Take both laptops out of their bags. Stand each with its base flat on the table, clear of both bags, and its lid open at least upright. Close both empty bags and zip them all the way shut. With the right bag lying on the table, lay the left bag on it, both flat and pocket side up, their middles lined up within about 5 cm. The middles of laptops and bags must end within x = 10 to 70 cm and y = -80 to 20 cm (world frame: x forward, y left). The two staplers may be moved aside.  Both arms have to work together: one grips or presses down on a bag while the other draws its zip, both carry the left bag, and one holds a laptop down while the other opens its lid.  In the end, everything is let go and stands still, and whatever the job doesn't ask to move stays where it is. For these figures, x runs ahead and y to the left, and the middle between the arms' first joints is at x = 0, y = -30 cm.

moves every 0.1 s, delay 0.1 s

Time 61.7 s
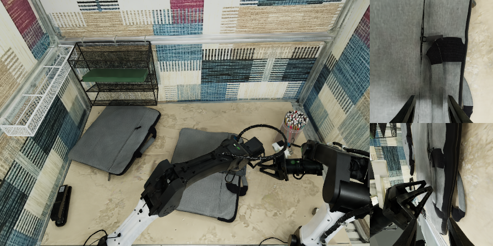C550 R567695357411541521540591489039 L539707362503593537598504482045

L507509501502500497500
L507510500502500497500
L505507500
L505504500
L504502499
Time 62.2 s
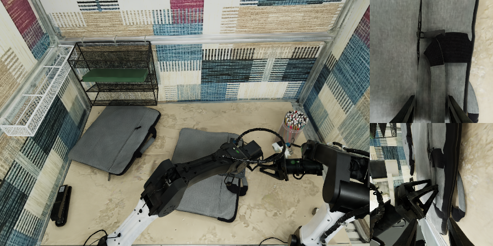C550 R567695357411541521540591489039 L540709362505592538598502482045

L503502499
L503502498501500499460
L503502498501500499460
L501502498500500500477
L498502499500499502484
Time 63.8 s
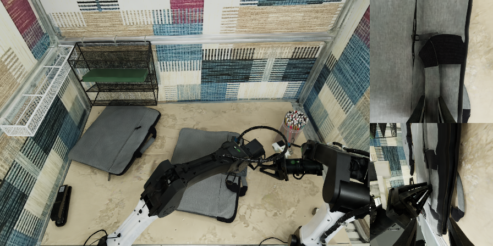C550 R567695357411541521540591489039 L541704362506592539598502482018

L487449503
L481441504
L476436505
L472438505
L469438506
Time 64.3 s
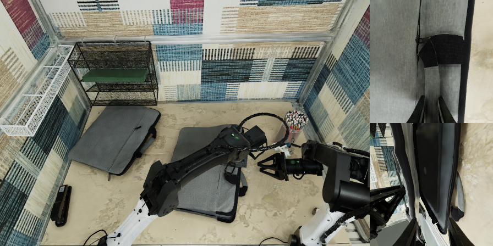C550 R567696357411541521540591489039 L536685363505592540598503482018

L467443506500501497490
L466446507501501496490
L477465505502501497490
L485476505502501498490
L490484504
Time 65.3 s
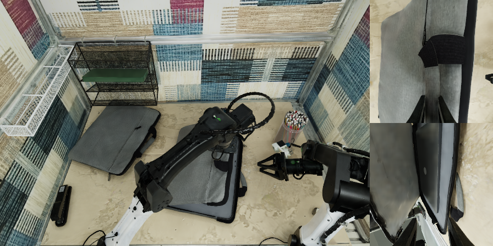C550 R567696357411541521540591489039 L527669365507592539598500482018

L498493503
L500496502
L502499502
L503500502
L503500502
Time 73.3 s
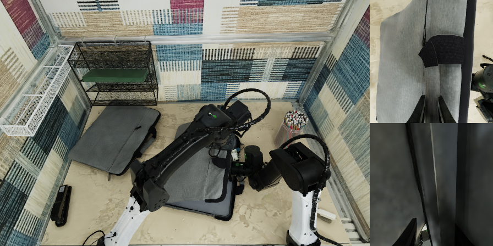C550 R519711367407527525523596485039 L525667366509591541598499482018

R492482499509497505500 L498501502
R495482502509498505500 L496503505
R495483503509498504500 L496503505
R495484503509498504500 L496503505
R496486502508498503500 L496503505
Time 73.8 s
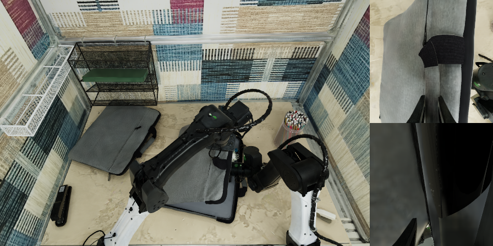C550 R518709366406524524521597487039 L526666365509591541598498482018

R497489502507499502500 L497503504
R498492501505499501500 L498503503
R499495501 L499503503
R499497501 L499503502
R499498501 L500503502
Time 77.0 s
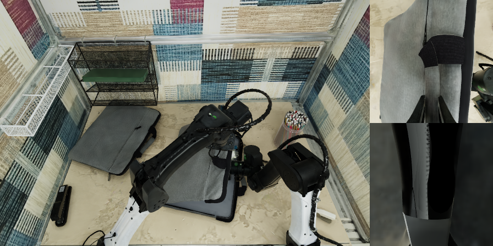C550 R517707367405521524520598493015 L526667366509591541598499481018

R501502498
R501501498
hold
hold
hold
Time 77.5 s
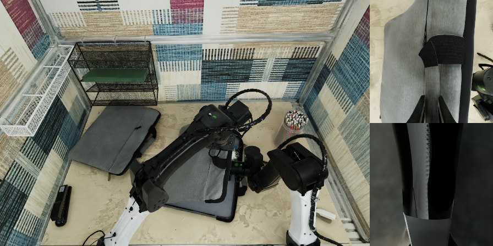C550 R517707367405520525519598493015 L526667366509591541598498481018

R508499497499500499490
R515497496499500498490
R521494493499500497490 L498501499
R524491493498500496490 L497501500
R527489493499501495490 L495502501
R529489495500501495490 L493502502499498503490
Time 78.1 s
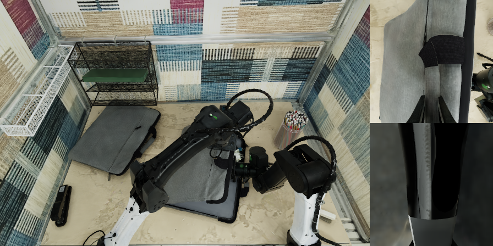C550 R524706364405522523521597491015 L527666365512591541598497480018

R533488494501502495490 L493502502499498503490
R535487494501501495490 L493503501499498503490
R536487492502500495490 L492505499499498504490
R536486490502498496490 L493505498499498504490
R537487486502497497490 L493505498499498504490
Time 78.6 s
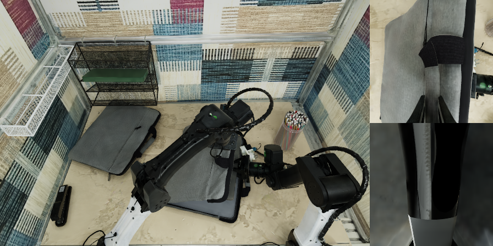C550 R538703362408528527525596488015 L528665366512590541598496480018

R538486483501495498490 L493505498499499503490
R538483482502494498490 L494505499499499503490
R538480481502494499490 L495503498
R537478476500493498490 L495496495
R534475469498493499490 L496496495
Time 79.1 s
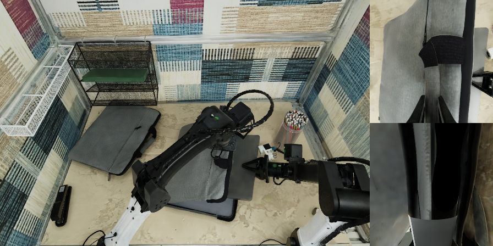C550 R557702362412536531535593489015 L527668367508590542598499482018

R518475469496492502490 L497496495
R519474466494494501490 L498496496
R522474464492495500490 L498496496
R517477468491496501490 L499496496
R519475468490497500490 L500498496
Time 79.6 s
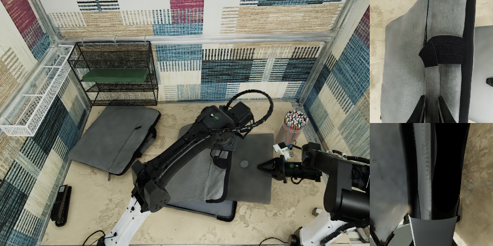C550 R570697357415544530544590493015 L526667366507590542598500482018

R520474465489497499490 L501499497
R513477467488497501490 L502499497
R515476467487498501490 L501499498
R512476467487498501490 L502499498
R512475466487498501490 L502500498
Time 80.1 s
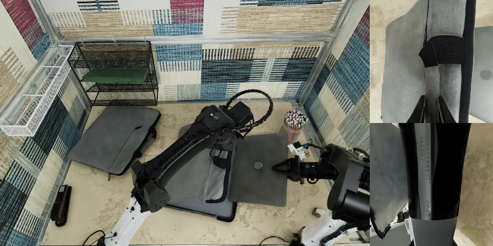C550 R581693353420552530552585492015 L526666366508590542598500482018

R506478469487498503490 L501501499
R502478470488497503490
R499479471489496503490
R500479471488496503490
R499480471488497504490
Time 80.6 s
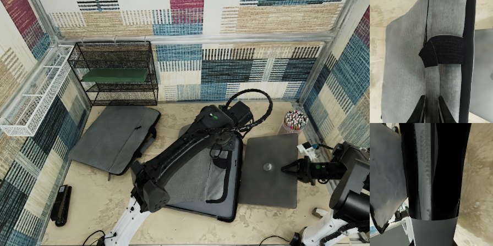C550 R588691351423556531556582489015 L526666366508590542598499483018

R497480472489497504490
R496480472489497505490
R496479473489497505490
R496479473489497505490
R493480474489497506490
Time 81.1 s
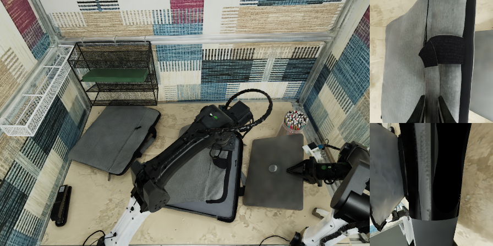C550 R591690349426560531559580489015 L526666366508590542598499482018

R489480475488497508490
R485479476488497510490
R484479476488498510490
R484480476488498510490
R484480476488498510490
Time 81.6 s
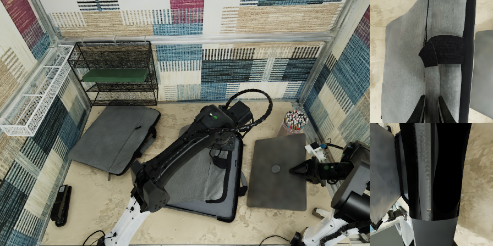C550 R593690349427562530562578490015 L526666366508591542598499482018

R484481476488498510490
R483482477487499511490
R482483478487500512490
R482484479487501512490
R483486482488501511490
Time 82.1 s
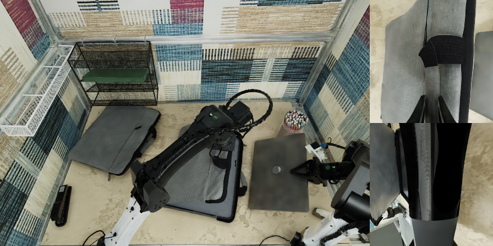C550 R593688347427562528562578491015 L526667366508591541598499482018

R485487484489502510490
R487489486490501509490
R489491489491501508490
R491493491493501507490
R493494494494501505490
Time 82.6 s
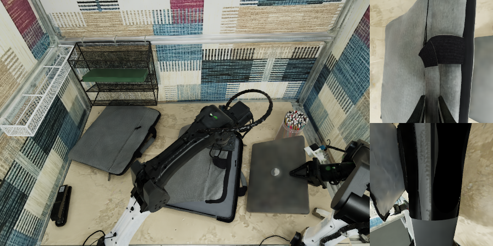C550 R590686344424560524558580486015 L526667366508591541598499482018

R495496496496501504490
R496497498497501503490
R498498499
hold
hold
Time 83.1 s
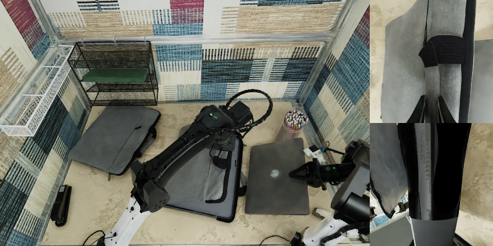C550 R589685343422558522556581482015 L526667366508591541598499482018

hold
hold
R500504502 L508512498499500501490
R500509501 L516524496
R500514501 L522536496498499502490
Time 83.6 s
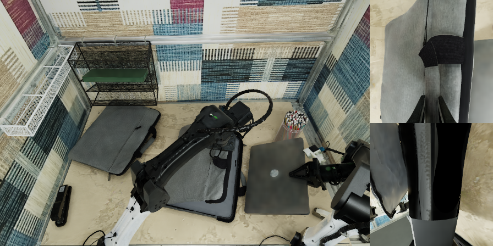C550 R589685343422558522555581482015 L527668366508591541598499481018

R500518501 L526542494497499502490
R500518500 L525545496498498501490
R500515500 L525555496498499502490
R500512501 L521549497498499502490
R500513500 L518546499
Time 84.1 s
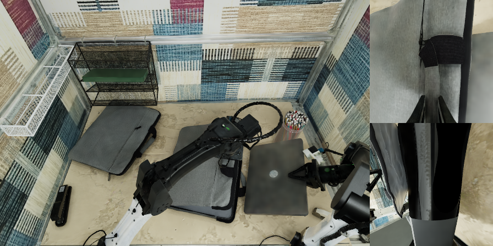C550 R589687343422558523556581483015 L535681363508591540598500481018

R500514500 L518547500
R500514500 L514542500
R500515500 L513541500
R500515500 L512541501
R505523498498500496526 L510544500
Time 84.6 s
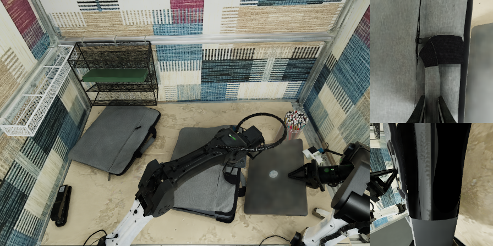C550 R589688343422558523556581483015 L538692362508592539598499481018

R510530496496500491526 L509544500
R514540495495499485536 L508542501
R518550493493498480516 L507539501
R518554492493497475525 L506537502
R516552492492496473517 L505536501
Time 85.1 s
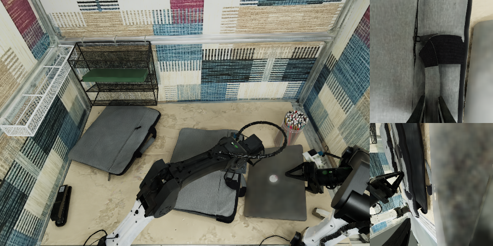C550 R591694343426562525558579478063 L540701361508592539598499481018

R515547493493496474513 L504530502
R515542495493496477505 L503525502
R518538496494497479506 L503521501500499502525
R519536495495497480500 L503519501500499502525
R524532494495497480500 L503519501500499502521
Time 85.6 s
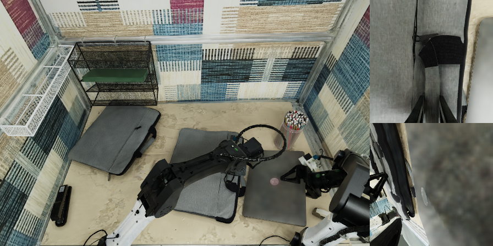C550 R591702342434572521568569476080 L540704361508592538598499482041

R528529493495497480500 L503517502
R531527492495497479500 L503515502
R534526491495497479500 L503508502
R537525490495497479500 L502492501
R539524490494496478500 L501480499
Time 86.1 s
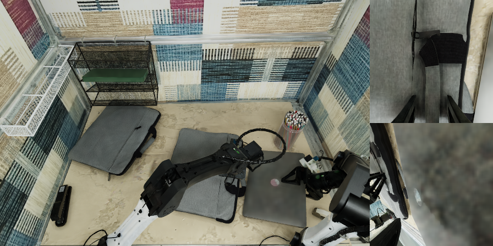C550 R595704341439577520572564474080 L541709361506593537598501482042

R539523490494496478500 L500471498
R538522490494495479500 L499464497
R533522490494495481500 L498458499
R527521491495495483500 L496454501
R524506492494496482486 L492456501500500499500
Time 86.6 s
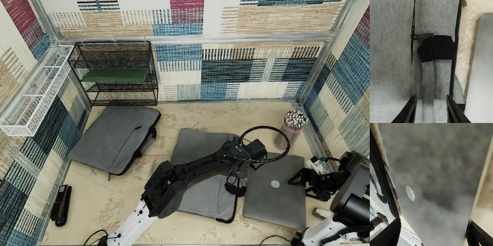C550 R600705340445582519577558474080 L543701360508592538598499482042

R523490492493496480486 L488464499497500499500
R522488493493497481492 L485479497496501501500
R520481494493498479486 L483484491491503496490
R516481493490497479486 L482486488487504489490
R513490495492492479490 L482485486486505487490
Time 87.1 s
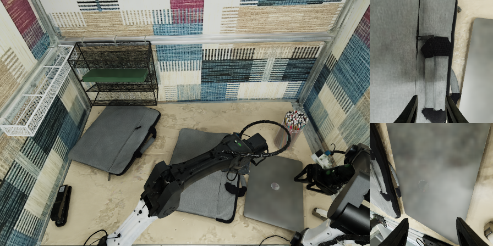C550 R601693341452586518582551474054 L539699357507595530598498481033

R513498499496488480500 L489480489489505485495
R512506501498485482495 L498479490492505484493
R513509504501483482500 L499483488492506485500
R512509510504480482500 L498486487492506486494
R510511514506478482500 L497486488492506486500
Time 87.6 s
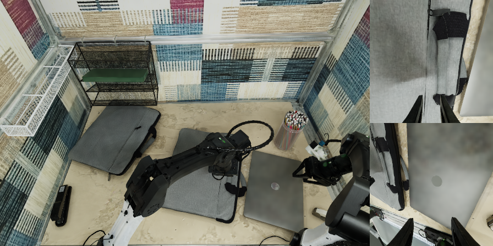C550 R596686342453587514586549489048 L533700352518597514597484481023

R508511518508477483500 L495484490492505485494
R508512520509476484500 L495483491492505485495
R507513522510477485495 L496483490492505485493
R507515524510477485495 L497483489493505485495
R506516525510477485495 L496484488493506486495
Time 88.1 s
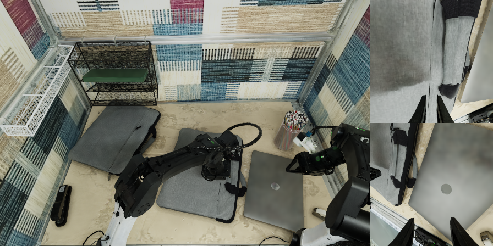C550 R589683348451586513587546518043 L529702348528596501594472482013

R506516527511477485500 L496484488493506486500
R507516529512477485500 L496484489492506485500
R507517530513477485500 L495484489492505485500
R507518531514477485500 L495484488492505485491
R506518532514477485500 L496484488493506485491
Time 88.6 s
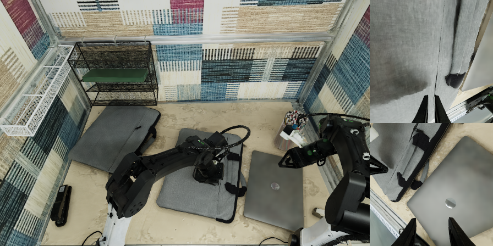C550 R583681354448585511578542546041 L525704344537592488591461484000

R507520533514477485494 L500482491496505487500
R508521535515477486494 L503480495498504489500
R508523535515477486495 L504479498501504491500
R507523535515477486500 L503479499501503492500
R504527542515483484500 L502480500502503493500
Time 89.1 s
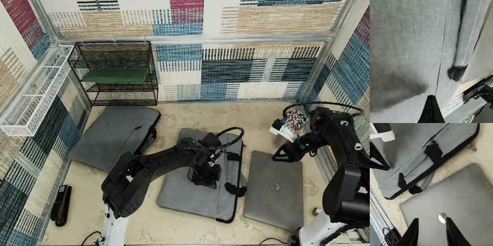C550 R577680361445583509563534570034 L524705341542589482588455484000

R501531549514488482500 L501480500502502494500
R501533553513493482500 L501483500502502495500
R504537558513497481500 L500490500501501497500
R508541561514500480500
R511543560513502480500 L499503499
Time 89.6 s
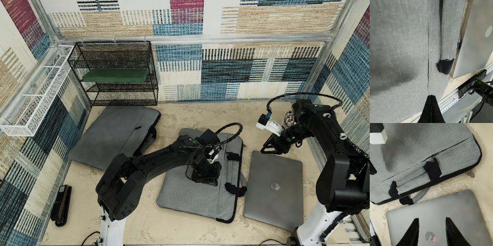C550 R570683371445583509553527580034 L525699342547587484585450481000

R515538552512502480500 L499503499
R516535549512503480500 L499503500
R517532546512503481500 L499503500
R516532544511503481500 L499503500
R517532542510503482500 L499503500
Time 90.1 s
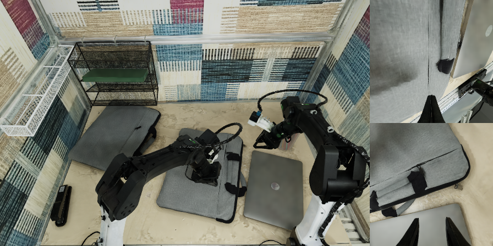C550 R567689381448584513553520583034 L525699341547587483585450481000

R518531539510504482500 L500502500
R518529537510504482500
R518528535510504482500
R518528535509503483500
R518528534509504483500
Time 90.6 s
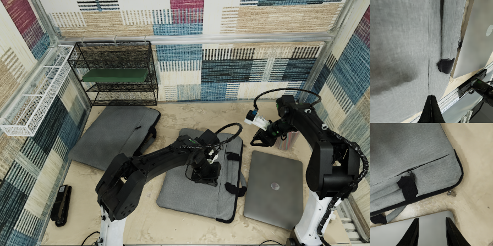C550 R565692386450585516553516583034 L525699341547587483585450482000

R518528534509504483500
R519526531508504483500
R519525529508504484500
R520524527508504484500
R520524525508504484500
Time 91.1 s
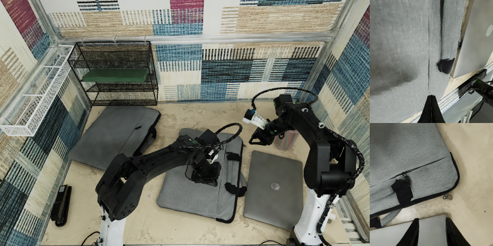C550 R565693388450585517553514584034 L525699341547587483585450482000

R520524525507504484500
R520524524507504484500
R520522522507504485500
R518516520507503486500
R517510517507503488500
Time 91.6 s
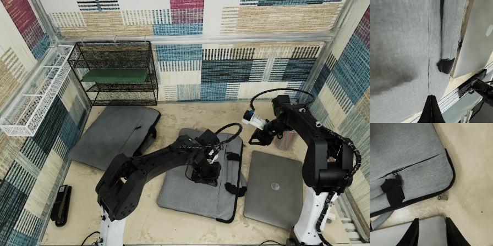C550 R566697391455587519554510583034 L525699341547587483585450482000

R514507513505503490500
R511505509504502492500
R508504505502501494500
R505503502501501497500
R503502500
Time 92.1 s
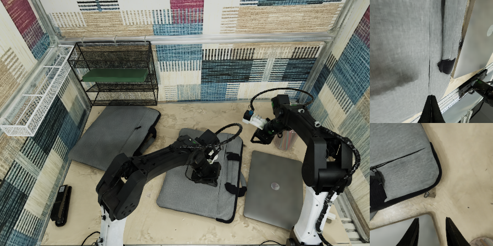C550 R570699395463590524557501582034 L525700341547587483585450482000

hold
hold
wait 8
R497500501499494499500 L500505501
R495502502498489497500 L500511501
R495503503498485495500 L500516502500501500500
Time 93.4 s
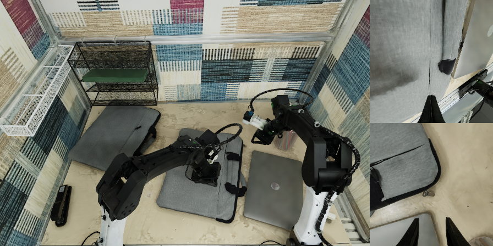C550 R570700395464591522555501584034 L525700341547587483585451482000

R493504503497482494500 L500520502
R493504500497480493500 L499518501
R494505500497480492500 L499515500
R496506497496480491495 L499511501
R498507497496480491495 L499510501
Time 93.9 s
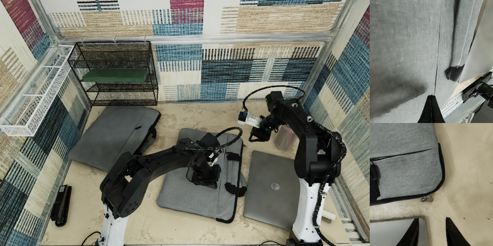C550 R567701398465593513536500593032 L525705342546587482585451482000

R499508497497479492500 L499511501
R500510496497479494500 L498512500
R501511496498478495500 L498512500
R501511497498478496500 L498511500
R500511497498478497500 L498511500
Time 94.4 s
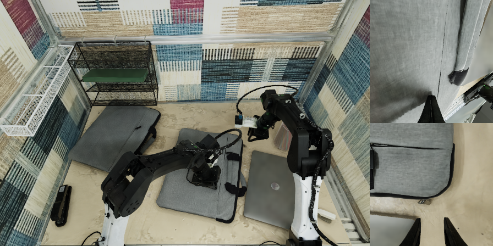C550 R566705399467594505513500599030 L525708342546587483585451482000

R500511497498479497500 L498511500
R500512496498479497500 L498511500
R500512495498479498500 L498511500
R499513494498485498500 L498509500
R499513494498490498500 L497509499
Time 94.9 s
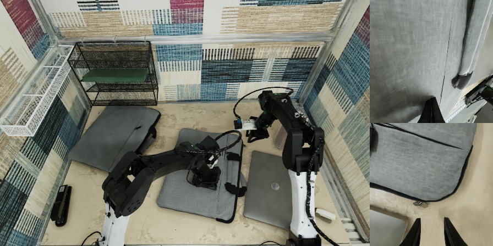C550 R566709401467595498492499600030 L526709342547587483585450482000

R498512493498494498500 L496509499
R498514493497496498500 L496509498
R499513494498497498500 L496509498
R497511496498497498500 L496509498
R495511496498497498500 L496508498
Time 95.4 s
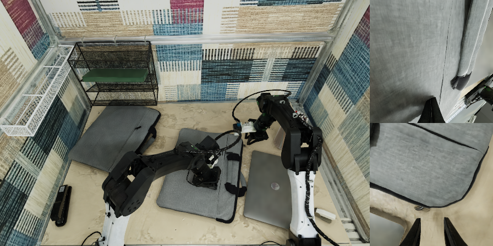C550 R566712400468595497488500599030 L526710342549586483584449482000

R494510496499498498500 L496508497
R495509496499498498500 L496508497
R498508496498498498500 L495508497
R500503498 L495508497500501503500
R500502499 L495507497500501503500
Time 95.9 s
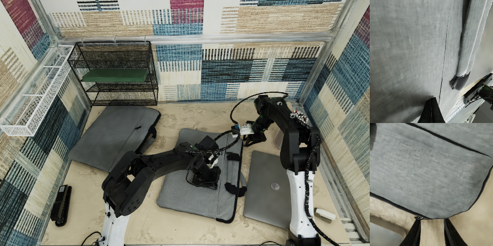C550 R564714399468595496487500599030 L526710342550585482583448481000

R500502499 L495508497500501503500
R500502499 L495508497500501503500
R500502498 L495508497500500503500
R500501498 L494508497499500504500
R500500498 L494507497499500504500
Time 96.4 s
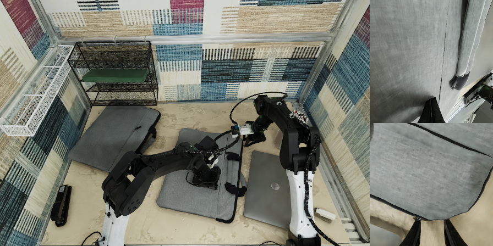C550 R564715399469595496486500599030 L526710342550585482583447481000

R501500498 L494508497499500504500
R501500498 L494507497499500504500
R501500498 L494507497499500504500
L494508497499500504500
L494507497499500504500
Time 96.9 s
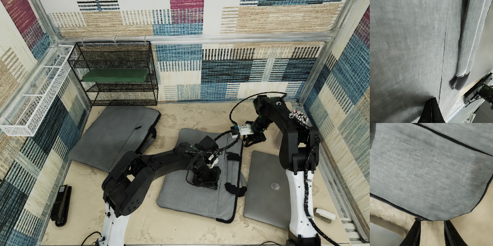C550 R564715399469595495486501599030 L526710342550585482583447481000

L494507497499500504500
L494508497499500504500
R500501499 L494508497499500504500
R500502498 L494508497499500504500
R499504497 L494507497499500504500
R499504497 L494508497499500504500
L494508497499500504500
R499498503 L494507497499500504500
R498496504503501500471 L494508497499500504500
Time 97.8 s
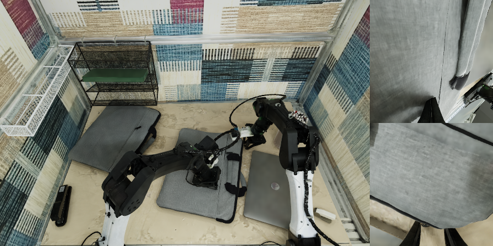C550 R564717397470595492486504599030 L526710342550585482583447481000

R499496504503501500471 L494507497499500504500
R499496502502501500490 L494508497499500504500
R499496502502500500491 L494508497499500504500
R499496502502500500491 L494507497500500504500
R499496502502500500491 L494507497499500504500
